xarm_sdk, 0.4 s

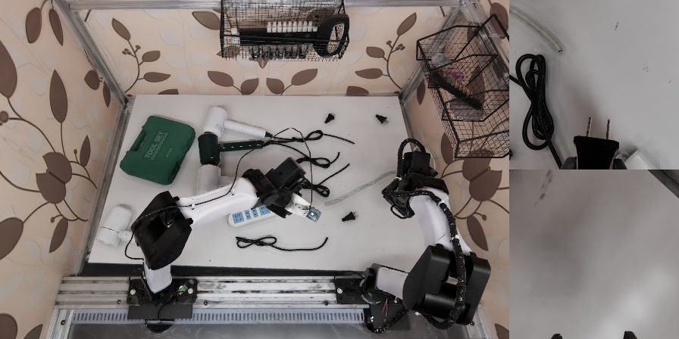R 245 -407 94, 22 -26 -94, -79 -62 -1, 33. L 241 -90 103, 14 -47 -87, -78 49 -39, 20. Camera -91 20 946, 47 1 -88, 0 -100 -2
right.set_servo_cartesian([245.3, -406.6, 94.1, -179.4, -19.9, -52.2])
right.set_gripper_position(302)
left.set_servo_cartesian([241.3, -89.8, 103.1, -155.8, -17.6, -129.8])
left.set_gripper_position(186)

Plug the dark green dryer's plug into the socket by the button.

right.set_servo_cartesian([245.4, -406.6, 94.1, -179.4, -19.9, -52.2])
right.set_gripper_position(315)
left.set_servo_cartesian([242.2, -45.3, 110.4, -159.5, 2.6, -139.9])
left.set_gripper_position(0)
